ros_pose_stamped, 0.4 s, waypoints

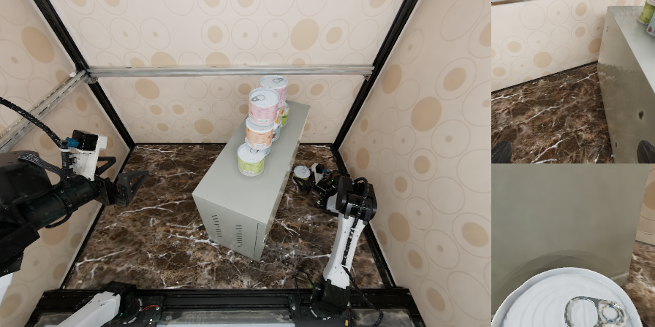R 510 -333 40, 70 71 -3, 71 -70 -7, 75. L 245 221 428, 84 -38 -38, -41 -91 0, 97. Camera -57 -59 799, 64 -1 -77, -2 -100 0
right_pose: {position: {x: 0.5098, y: -0.3330, z: 0.0402}, orientation: {x: -0.671, y: -0.254, z: -0.633, w: 0.291}}
right_gripper: {position: 0.0754}
left_pose: {position: {x: 0.2445, y: 0.2207, z: 0.4278}, orientation: {x: 0.812, y: -0.176, z: 0.544, w: 0.119}}
left_gripper: {position: 0.0967}

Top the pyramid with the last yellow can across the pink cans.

right_pose: {position: {x: 0.5078, y: -0.3403, z: 0.0787}, orientation: {x: -0.663, y: -0.264, z: -0.642, w: 0.280}}
right_gripper: {position: 0.0587}
left_pose: {position: {x: 0.2444, y: 0.2204, z: 0.4278}, orientation: {x: 0.811, y: -0.176, z: 0.544, w: 0.120}}
left_gripper: {position: 0.0973}
